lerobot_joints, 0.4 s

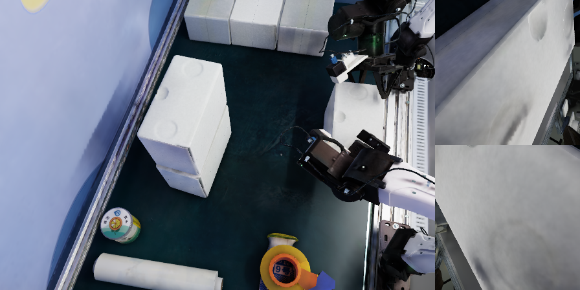R joints 35 70 50 -57 -42 5, 116 -86 154, -27 64 -72, 47 -57 -67, 97. L joints -24 70 47 -57 49 -1, 135 102 158, -22 -73 -65, -37 -55 74, 96. Camera 304 477 896, 19 -40 -90, -96 -25 -10
{"right_j1.pos": 35.2, "right_j2.pos": 70.4, "right_j3.pos": 50.1, "right_j4.pos": -56.9, "right_j5.pos": -42.4, "right_j6.pos": 4.6, "right_grip.pos": 100, "left_j1.pos": -24.2, "left_j2.pos": 69.6, "left_j3.pos": 47.4, "left_j4.pos": -57.0, "left_j5.pos": 49.1, "left_j6.pos": -1.2, "left_grip.pos": 99}

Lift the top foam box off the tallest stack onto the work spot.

{"right_j1.pos": 35.2, "right_j2.pos": 69.1, "right_j3.pos": 48.7, "right_j4.pos": -52.3, "right_j5.pos": -48.5, "right_j6.pos": 2.1, "right_grip.pos": 100, "left_j1.pos": -24.5, "left_j2.pos": 68.7, "left_j3.pos": 45.8, "left_j4.pos": -53.9, "left_j5.pos": 54.6, "left_j6.pos": 0.0, "left_grip.pos": 99}
